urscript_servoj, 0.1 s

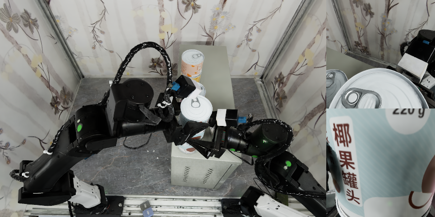R joints 44 44 56 -7 -29 1, 141 -52 446, 27 96 7, 96 -27 0, 74. L joints -68 84 122 -56 2 -1, 145 -51 517, 34 -88 -32, -93 -36 0, 74. Camera -118 14 926, 56 3 -83, 3 -100 -2
servoj([0.7740, 0.7683, 0.9835, -0.1235, -0.5022, 0.0260]) # right
rq_move(55) # right
servoj([-1.1844, 1.4668, 2.1339, -0.9855, 0.0262, -0.0174]) # left
rq_move(54) # left

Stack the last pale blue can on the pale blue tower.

rq_move(84) # right
servoj([-1.1855, 1.4681, 2.1393, -0.9999, 0.0233, -0.0177]) # left
rq_move(87) # left
